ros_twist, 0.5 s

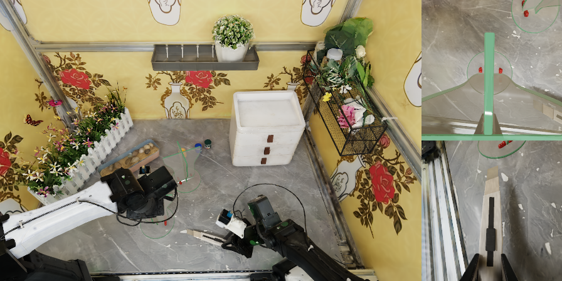R 120 -133 71, 5 71 -70, 91 -33 -27, 25. L 193 106 172, 29 4 -96, 11 -99 -1, 5. Camera -138 -71 894, 64 -2 -76, -2 -100 1

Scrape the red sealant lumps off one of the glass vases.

right_twist: {linear: {x: -0.075, y: 0.089, z: -0.017}, angular: {x: 0.02, y: 0.19, z: -0.31}}
right_gripper: {position: 0.000}
left_twist: {linear: {x: -0.001, y: -0.001, z: -0.002}, angular: {x: -0.01, y: 0.02, z: 0.00}}
left_gripper: {position: 0.000}
